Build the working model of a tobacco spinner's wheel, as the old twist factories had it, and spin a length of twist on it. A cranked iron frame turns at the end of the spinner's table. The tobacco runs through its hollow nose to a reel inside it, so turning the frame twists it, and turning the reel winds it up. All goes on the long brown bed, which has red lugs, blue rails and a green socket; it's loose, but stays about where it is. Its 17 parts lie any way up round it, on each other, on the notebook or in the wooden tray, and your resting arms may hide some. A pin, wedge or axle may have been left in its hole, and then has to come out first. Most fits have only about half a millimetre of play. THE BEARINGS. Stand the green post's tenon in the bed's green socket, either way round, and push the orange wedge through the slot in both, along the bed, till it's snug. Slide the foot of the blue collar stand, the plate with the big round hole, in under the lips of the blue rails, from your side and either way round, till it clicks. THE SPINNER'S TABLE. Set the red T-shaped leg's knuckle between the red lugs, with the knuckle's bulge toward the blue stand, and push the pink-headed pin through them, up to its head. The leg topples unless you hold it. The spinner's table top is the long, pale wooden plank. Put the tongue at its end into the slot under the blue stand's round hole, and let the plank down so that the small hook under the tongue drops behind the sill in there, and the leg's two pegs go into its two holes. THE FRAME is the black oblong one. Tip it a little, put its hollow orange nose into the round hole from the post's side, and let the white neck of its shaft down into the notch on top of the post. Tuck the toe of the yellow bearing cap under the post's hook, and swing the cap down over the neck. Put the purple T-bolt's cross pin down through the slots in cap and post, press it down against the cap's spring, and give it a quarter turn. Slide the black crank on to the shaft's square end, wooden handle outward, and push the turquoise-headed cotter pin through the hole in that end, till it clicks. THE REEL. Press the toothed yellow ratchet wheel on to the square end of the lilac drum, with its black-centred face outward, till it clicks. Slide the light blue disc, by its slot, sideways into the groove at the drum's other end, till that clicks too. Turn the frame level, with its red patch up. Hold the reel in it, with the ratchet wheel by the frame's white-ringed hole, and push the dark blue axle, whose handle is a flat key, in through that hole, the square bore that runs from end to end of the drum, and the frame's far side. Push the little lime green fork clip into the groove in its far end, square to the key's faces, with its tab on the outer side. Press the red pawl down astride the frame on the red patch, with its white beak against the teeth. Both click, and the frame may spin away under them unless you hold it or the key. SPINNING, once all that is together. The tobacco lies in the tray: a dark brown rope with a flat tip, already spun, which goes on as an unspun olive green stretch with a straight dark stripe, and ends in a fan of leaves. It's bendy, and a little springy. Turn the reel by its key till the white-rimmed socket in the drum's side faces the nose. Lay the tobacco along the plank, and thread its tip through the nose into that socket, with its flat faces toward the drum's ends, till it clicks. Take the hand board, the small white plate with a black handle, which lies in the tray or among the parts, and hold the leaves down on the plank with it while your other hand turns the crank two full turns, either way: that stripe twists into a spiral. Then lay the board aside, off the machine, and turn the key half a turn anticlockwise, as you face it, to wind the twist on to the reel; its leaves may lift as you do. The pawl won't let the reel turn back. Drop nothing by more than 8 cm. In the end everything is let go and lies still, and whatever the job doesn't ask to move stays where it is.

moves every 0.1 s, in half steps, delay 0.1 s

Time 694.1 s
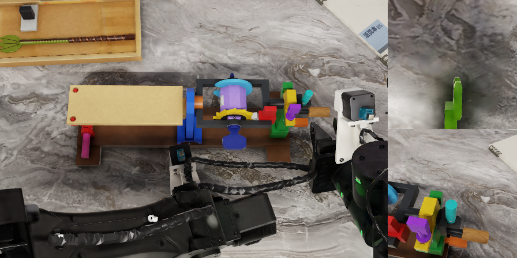C569 R553669318484550585598500518030 L504705293494593536598500518007

L502504499
L502504499
L500504500
L497504499
L497504499
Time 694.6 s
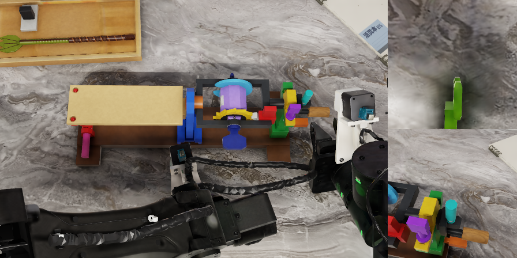C569 R553669318484550585598500518030 L504706293495593536598499518007

hold
hold
hold
L499500498500500500518
L499500498500500500518
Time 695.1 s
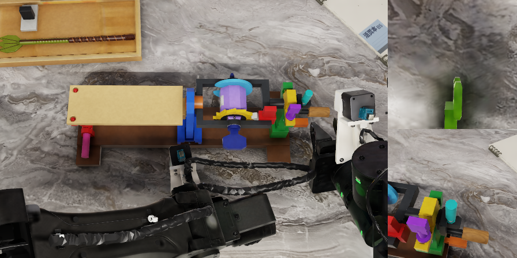C569 R553669318484550585598500518030 L504706293494593536598499518009

L499500498500500500515
hold
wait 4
L502470490
L503442480
L504436478
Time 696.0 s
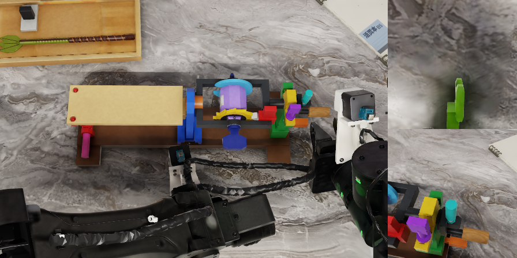C569 R553669318484550585598500518030 L503706292493593536598500518024

L509420482500500496507
L505416488502498495507
L501414493
L499414494
L492420497
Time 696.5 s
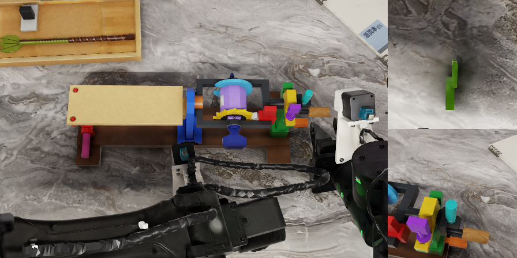C569 R553669318484550585598500518030 L505695290494593536599500517030

L486424503
L481434507504496491500
L481440512509494482500
L479448515512492471500
L476458524517490464500
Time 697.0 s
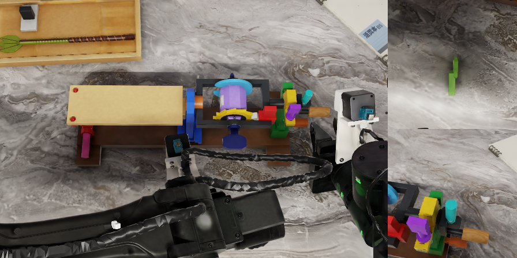C569 R553669318484550585598500518030 L503685290498593537598495518030

L482466530520488460500
L491468536523486457500
L495468539524486454500
L497466542525486451500
R476510483496502500500 L497464542525486451500
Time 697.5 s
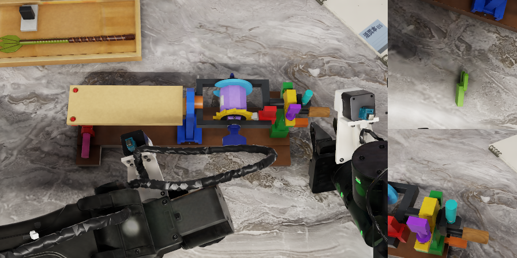C569 R553669318484550585598500518030 L494683293514588545594474523030

R453518466491504500500 L500462543526486451500
R459518469491506500500 L508464534521490462500
R471518470489516501500 L508464532519490463500
R476516470489524501500 L508462534521490462500
R470514468491520500500 L500468531518490466500
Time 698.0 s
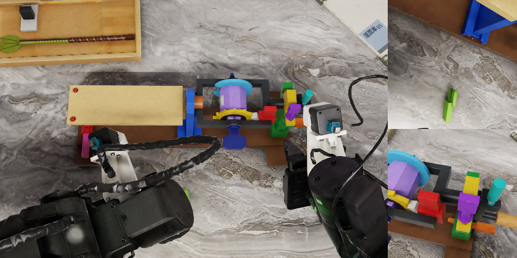C569 R543672312481555581597501522030 L491682297526580554586455524030

R468518465490522498500 L500464531520490465500
R473526465488526499500 L503460532519492463500
R468524465490524498500 L500462531519492463500
R466528464498522501500 L500460531521492462500
R468534465504520500500 L502458530521492462500
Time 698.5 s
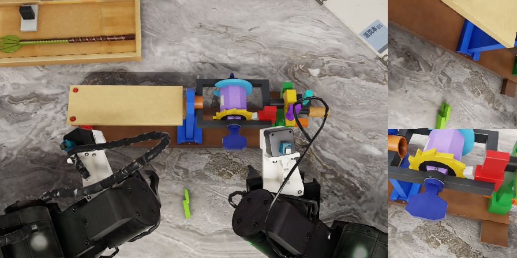C569 R530678303484563576598501519030 L487681300535571561577441525030

R472536467509516500500 L504460529520494465500
R470538473514514502500 L502456530521494462500
R468536476521512505500 L502456530521494462500
R464536478522510507500 L501456529521494462500
R464542478523508506500 L503454528521496462500
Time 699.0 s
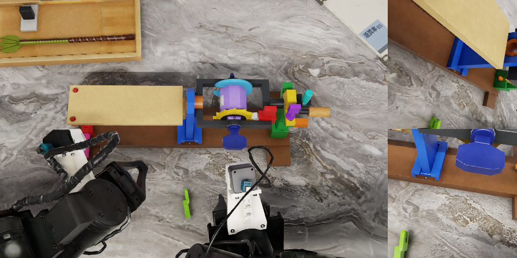C569 R518688294486561578598500518030 L483680304542559569564427524030

R467544479525506505500 L505452527521496462500
R469542480524506503500 L506452524521498462500
R483526489520506503500 L512452519518500469500
R487516493518506504500 L513454516517502471500
R487508496519506506500 L513454516515502472500
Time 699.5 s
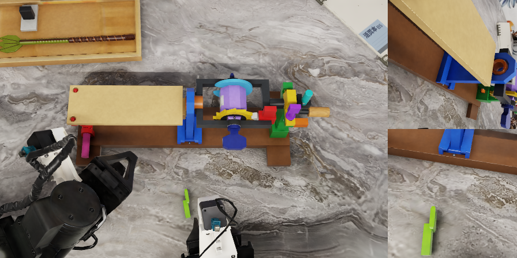C569 R512697289485555582598499519030 L481680307545549574553418522030

R485512492517504502500 L509458513514502475500
R488512495516504501500 L509458513515502477500
R494506496515504499500 L512458510513502477500
R497502499515504499500 L512460510512502480500
R499502498514504497500 L512460510512502480500
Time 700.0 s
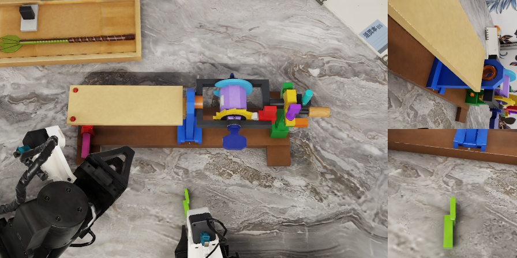C569 R507701286483550585598502519030 L480678308547543577547414519030

R502504499513502495500 L509462509512502480500
R502506499513502495500 L507464510511502481500
R504504500513502495500 L509464509511502481500
R508500503511502495500 L511462508511504483500
R512496505511502495500 L512464505511504486500
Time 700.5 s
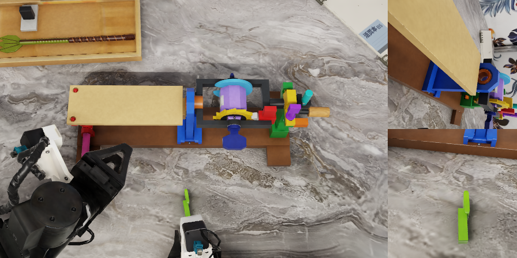C569 R504703285482548586598503519030 L479678309548540578544412518030

R513496507511504495500 L512466505509504486500
R514496506510504493500 L512464505509504486500
R514496506510502493500 L511466503509504486500
R516498505509502491500 L511470503508502489500
R513498504507500492500 L507480501505502493500
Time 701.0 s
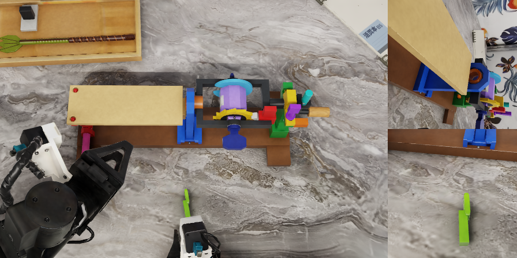C569 R504702285483546587598503518030 L480675310550536578540410516030

R512502501504500494500 L504490500
R507502501 L502496499
R506504499
R504504500
R504504500
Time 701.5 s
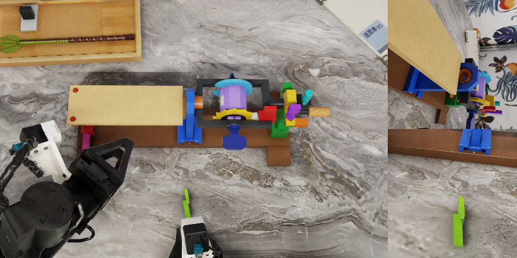C569 R505702285484545588598501518030 L480674310551533579538408514030

R504504500
hold
hold
hold
hold
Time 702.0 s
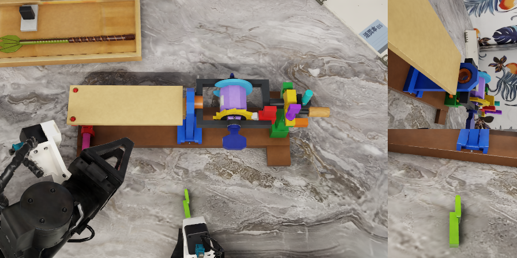C569 R506702285484545588598500518030 L480673310552533579538408514030

R496508513
R492512524501500502500
R492512524
R489512526
R484510522
R484510522
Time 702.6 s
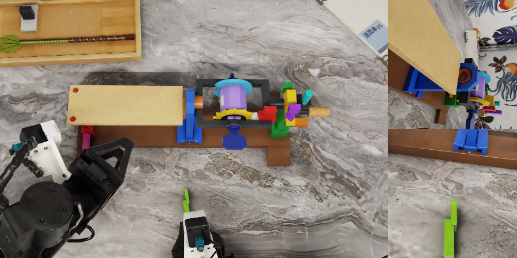C569 R506704289485544589598498518030 L480673310552533579538408514030

R485510519500498504500
R487508514
R487510514
R485508514
R486508516
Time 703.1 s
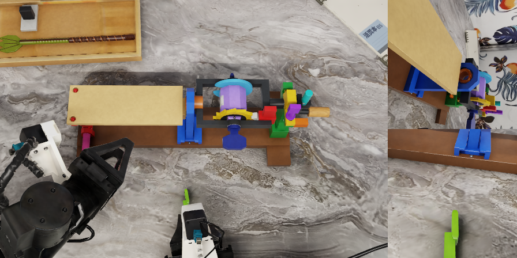C569 R506706292485542589598499517030 L480674310551534579538409514030

R488508511
R489506505495496503500
R489506501495496503500
R491506500
R492504502
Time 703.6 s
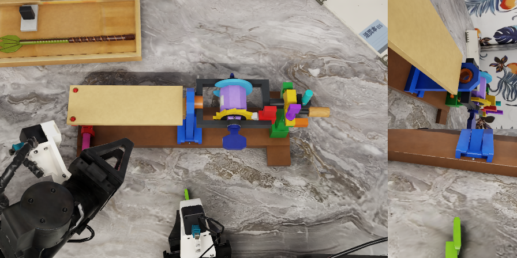C569 R505706294484542590598499518031 L480674310551534579538409514030

R494504501
R496504500
R496502500
hold
hold
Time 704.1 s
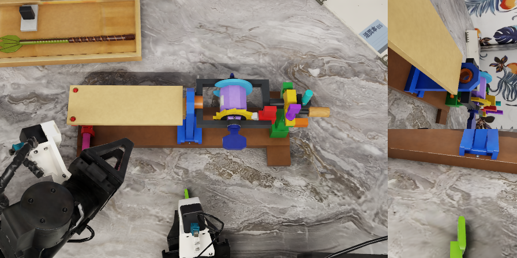C569 R504707294483543588598500519031 L480674310551534579538409514030

hold
R500500500
R501500502
hold
hold
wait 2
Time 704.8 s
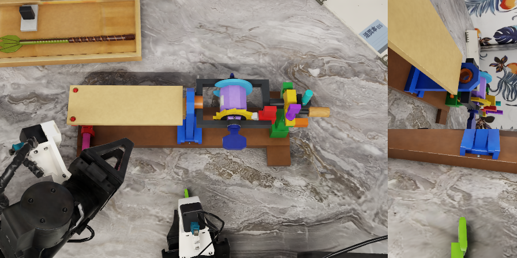C569 R504707294483544588598501519031 L480674310551534579538409514030

R503500501502502499469
R503500501501502497469
R503500501502502499488
R501500502502502499494
R500500500502502499494
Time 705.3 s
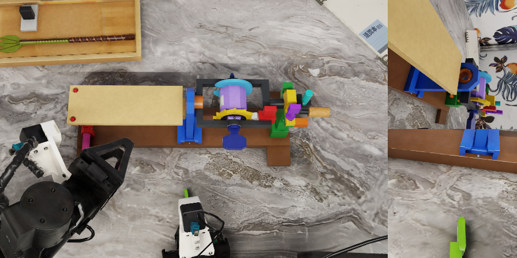C569 R504707294483544588598500519007 L480674310551534579538409514030

R500500500502502499494
hold
hold
hold
hold
hold
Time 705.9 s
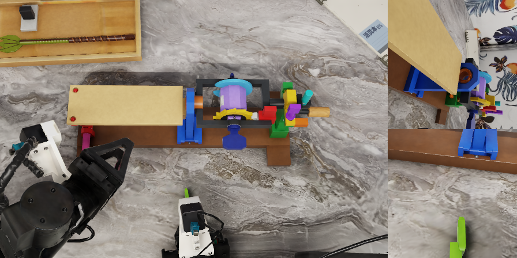C569 R504707294484543589598500518007 L480674310551534579538409514030

R502468499
R504438500
R504428500
R509424495496502506493
R520438492492502506493
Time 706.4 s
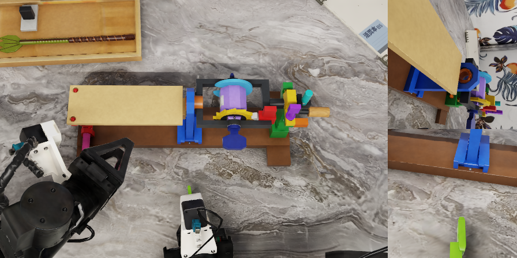C569 R505701294485543589598499517007 L480674310551534579538409514030

R537454485486504503494
R544462480482502505494
R548470475478502505494
R551474472476502506494
R555480472475502504493
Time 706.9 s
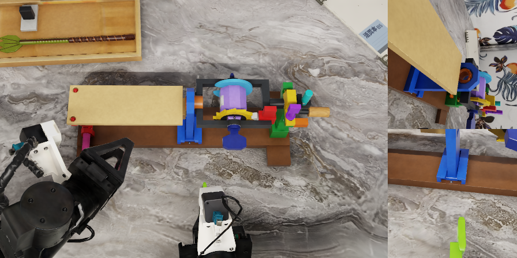C569 R512690292486550586599504514007 L480674310551534579538409514030

R557484471475502504494
R557486471474502502494
R559486470474500502493
R556486473474500502493
R552484478474500502493
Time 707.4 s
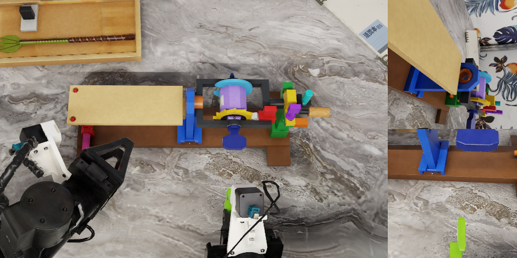C569 R521685289486558580599510510007 L480674310551534579538409514030

R544486484473502500493
R536484491473502500493
R521480498476502510493 L524480499505496497500
R510476502477500521493 L546460497512490492500
R503478501481498523493 L555452497515488490500
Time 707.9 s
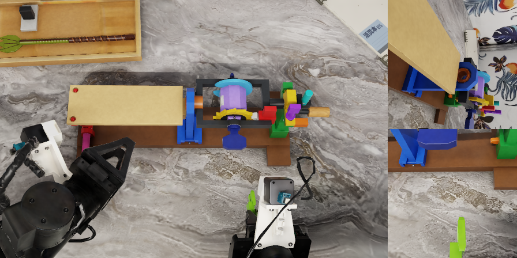C569 R528682288487568572599514505007 L482672309552533579538408513030

R492476506481496528493 L549460504517480485500
R483474511481494532493 L541478510518474482500
R474468520481496537493 L543492509518472477500
R462462526482494543493 L545502508516472474500
R452460529481492546493 L546502510516472469500
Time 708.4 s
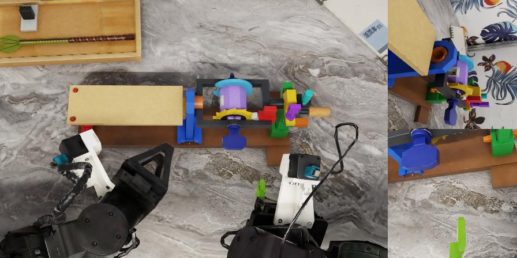C569 R531679292481574565596528496007 L496672307549525583534406508030

R444452531483490549493 L548500509516472465500
R440444531486488552493 L553504507517470462500
R438438532487488554493 L556510505517470462500
R440438531488488551493 L557516502517470462500
R440442528491488548493 L548514502516472465500
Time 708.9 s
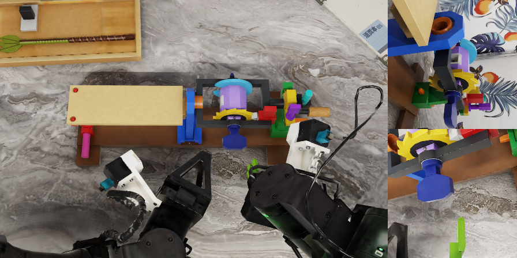C569 R527675300468576557587547486007 L510679307541513590521402504030

R444446522494486541493 L537512501513474469500
R452454511499486532493 L512502501510480477500
R454448515499488534493 L494498501506486486500
R455444521499492537493 L483498502504490495500
R458442528500494538493 L487504500503494501500
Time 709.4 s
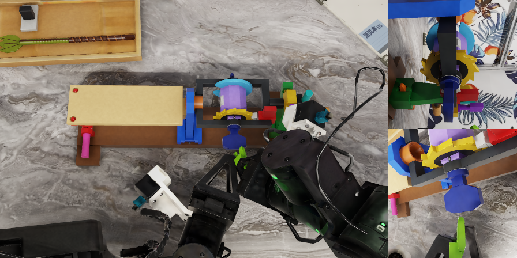C569 R523673303457575550579558481007 L518680307533501595504400499030

R461448520501494533493 L490510498500496504500
R461448516503492532493 L492514497499498507500
R461446516504492529493 L492516497499498507500
R463444519505492531493 L495516498499500507500
R464446518505494531493 L495516498499500507500
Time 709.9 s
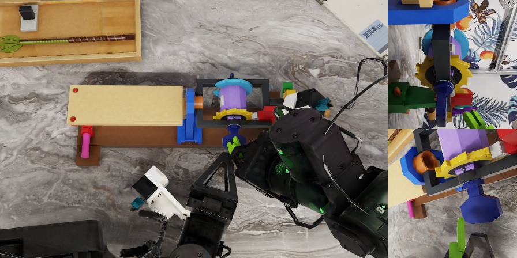C569 R521671307450573547572565476007 L517679308531499595502400499030

R466446517504494529493 L495512498
R466446517506494529493 L496506497
R470450516508494525493 L497504499
R474452511509492522493
R477456507509492518493
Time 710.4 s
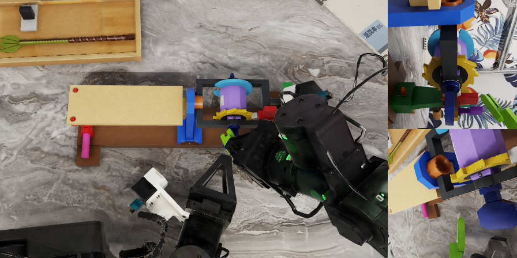C569 R519669309445570545566570473007 L517681307531500595505400499030

R477458507510492515493
R479458506512492514493
R479458506512494514493
R482464505511494512493
R488470504509496509493
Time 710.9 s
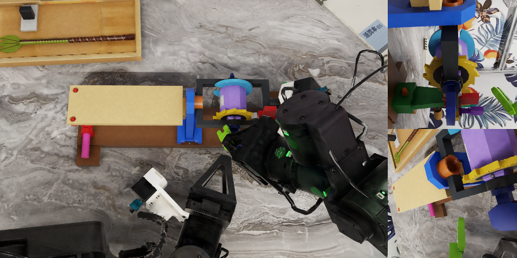C569 R517667310442568546564572474007 L517681307531501595505400499030

R494480501505496506493
R497488499
R499496498
hold
hold
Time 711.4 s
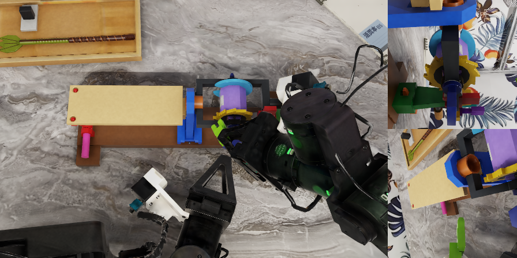C569 R516663310439564546562575478007 L517681307531501595505400499030

hold
R494492514494502510493
R487482527489504522493
R480472540484506531493
R472474541481506537493
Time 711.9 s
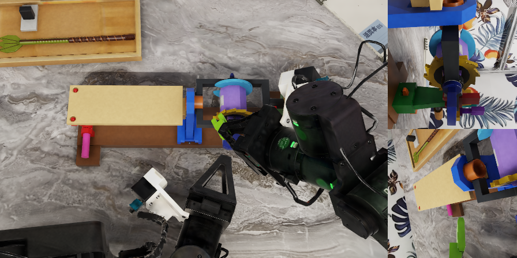C569 R515661313436561547557578476007 L517681307531501595505400499030

R468474539477504539493
R468474539478504540493
R474474541476504541493
R478478540477502543493
R483484538475504535493
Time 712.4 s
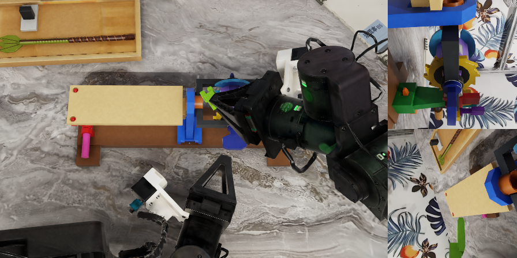C569 R512656321426551544538585464007 L517681307531501595505400499030

R485488532473506530493
R489492526466508517493
R496496522462512508493
R501508520457514500493
R507524514452516493493
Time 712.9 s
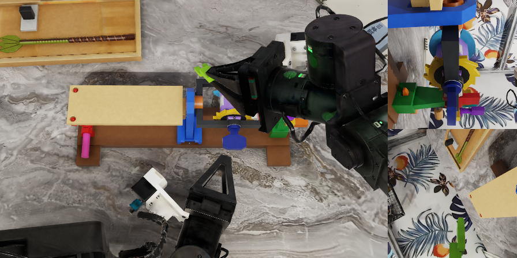C569 R510651329422546542523584451007 L517681307531501595505400499030

R513540511447516489493
R517548511444518488493
R521550510444518488493
R522550509444520488493
R524550508443520486493
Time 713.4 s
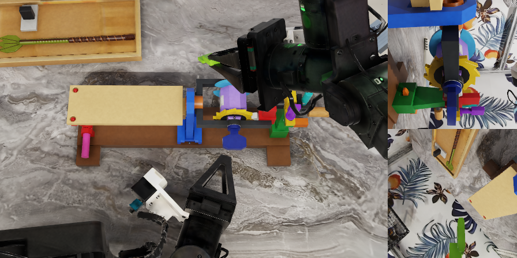C569 R511651333426557537520570432007 L517681307531501595505400499030

R526550507445518485493
R527552504445518485493
R528554501443518486493
R527554500443520486493
R527552500443520486493
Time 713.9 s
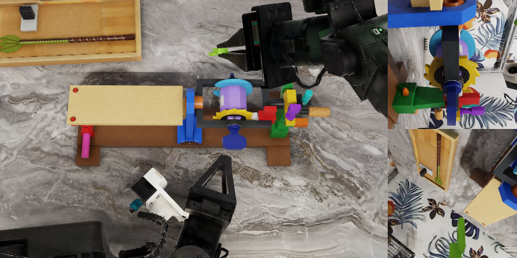C569 R514653338433569529516551415007 L517681307531501595505400499030

R526550498442518487493
R526550498441518485493
R526550493443518486493
R524550485446516487493
R522546482449514488493
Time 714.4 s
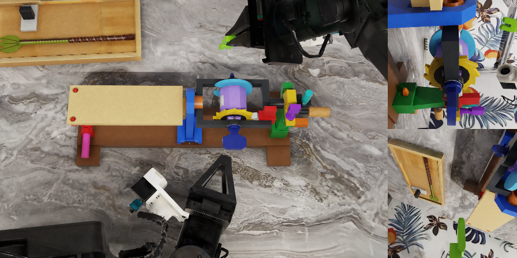C569 R518656343439577518509530405007 L517681307531501595505400499030

R520542483452514489493
R520542485452514491493
R520544483452514491493
R517542480458510492493
R512538476465508493493
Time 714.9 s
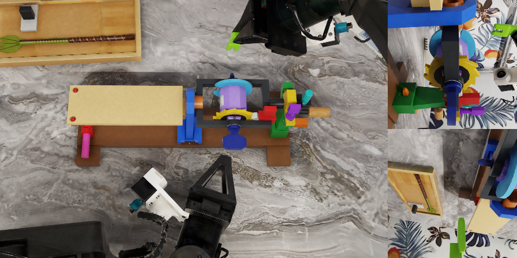C569 R520658346443582510503513401007 L517681307531501595505400499030

R509532473472504494493
R504530473475504495493
R504528478478504496493
R503530480478504496493
R502526483482502496493
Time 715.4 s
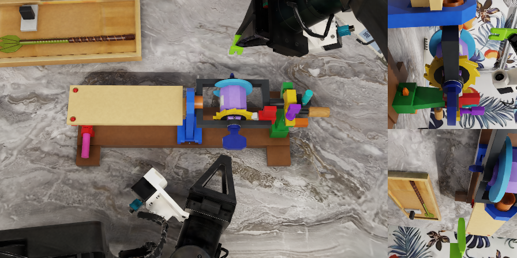C569 R521659344445583505502507400007 L517681307531501595505400499030

R503518487487502497493
R500506491494502501493
R500500496
hold
hold
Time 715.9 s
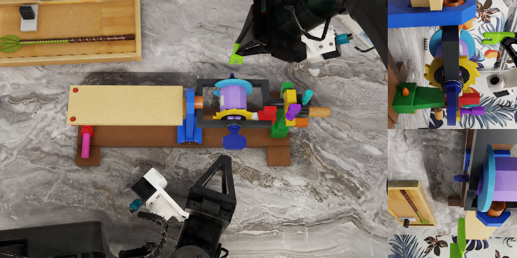C569 R521661343445584501500501400007 L517681307531501595505400499030

hold
hold
hold
hold
R501494502
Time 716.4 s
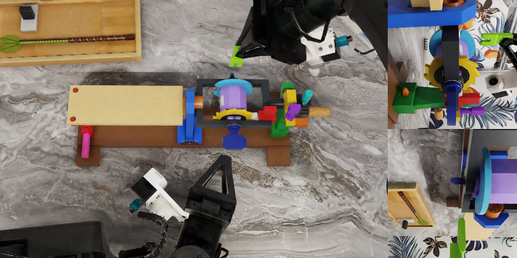C569 R521662343445584500500500400007 L517681307531501595505400499030

R501494502
R501504502 L506500515
R501510502 L509500527
R500512500 L512500532
R499506503 L516502532
R499500503 L519506524
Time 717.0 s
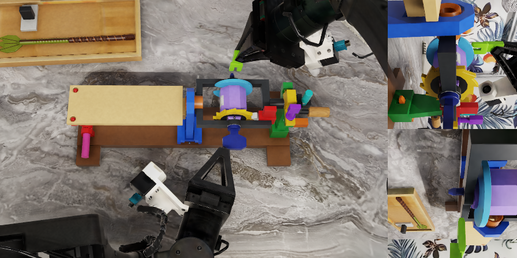C569 R521666342446584499500498400007 L516680310529500596504400499030

R499500503507498501493 L521510519
R498500501506498499493 L520512517499506503500
R498502501 L518512518
R498504501 L518512518
R500504500 L517510516
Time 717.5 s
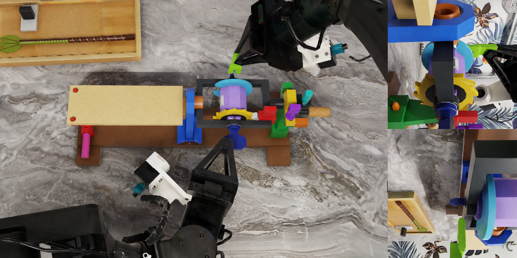C569 R521668343446584499500499400007 L517680314529500596503400499030

L517510511
R501492502507500501494 L515510508
R501488502507500501494 L513512504
R500488500 L512512505
R498488501 L512512505
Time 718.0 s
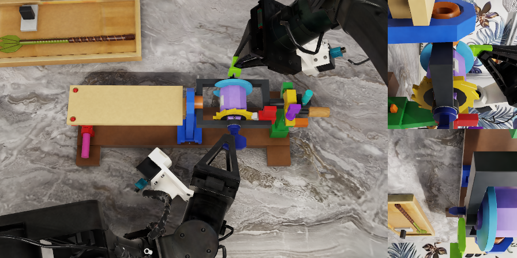C569 R521670343445584499500499400007 L518680315530500595503400499030

R500490500 L509510504
R500490500 L505504502
R500494500
hold
hold
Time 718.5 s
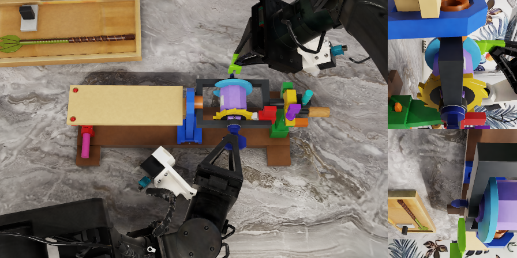C569 R521668343445583501500501400007 L519681316531501595505400499030

hold
L500498500502498499469
L500500500502498499469
L498500501502498499488
L497500499500500500493
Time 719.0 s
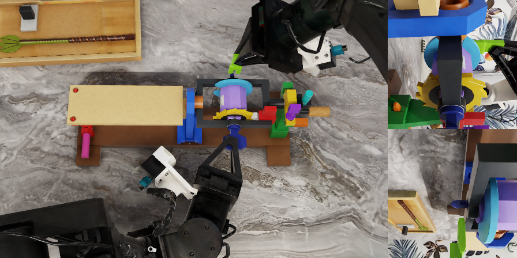C569 R521668343445584501500501400007 L520681316531500595504400499007

L497500499501500502493
L497500499501500502493
hold
hold
hold
